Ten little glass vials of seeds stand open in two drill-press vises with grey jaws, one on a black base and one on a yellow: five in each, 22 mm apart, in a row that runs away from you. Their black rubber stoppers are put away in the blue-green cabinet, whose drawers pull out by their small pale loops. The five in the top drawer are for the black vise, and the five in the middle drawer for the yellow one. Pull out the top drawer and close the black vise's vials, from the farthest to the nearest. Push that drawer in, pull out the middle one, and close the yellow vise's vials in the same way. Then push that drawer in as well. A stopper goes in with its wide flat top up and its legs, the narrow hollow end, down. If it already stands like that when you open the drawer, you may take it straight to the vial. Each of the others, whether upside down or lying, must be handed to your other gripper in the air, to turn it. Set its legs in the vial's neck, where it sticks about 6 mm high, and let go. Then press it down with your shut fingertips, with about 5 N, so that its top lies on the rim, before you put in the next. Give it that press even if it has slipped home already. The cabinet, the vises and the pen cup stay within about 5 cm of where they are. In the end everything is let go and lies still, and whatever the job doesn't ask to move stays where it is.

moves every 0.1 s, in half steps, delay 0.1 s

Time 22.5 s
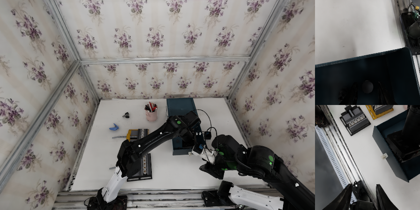C548 R544658303457587525548499588039 L548683338554584494486502401022

L499502502500500500491
L500504500
L500506500
L500506500
L500506500500502500485
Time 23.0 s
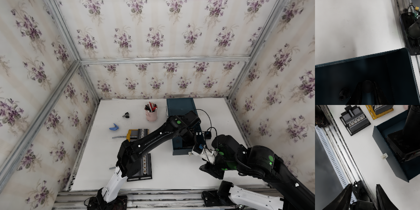C548 R544658303457587525548499588039 L548683338554584494486502401016

L500504500500500500485
L500504500499500502486
L500504500499500502486
L500504500499500502486
L500488500
L500472500
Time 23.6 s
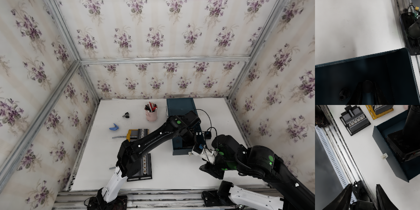C548 R544658303457587525548499588039 L548682338554584494486502401015

L502450501503500493490
L502446501508500488490
L496460498508500488490
L496446498509500484490
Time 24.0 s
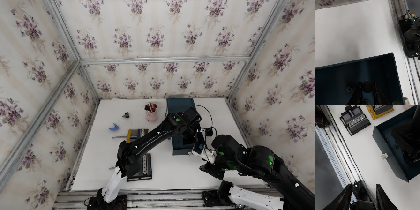C548 R544658303457587525548499588039 L548675338557582497486506401015

L480422500507488485490
L462408502502478490490
L449432501495470502490
L439462503488466512490
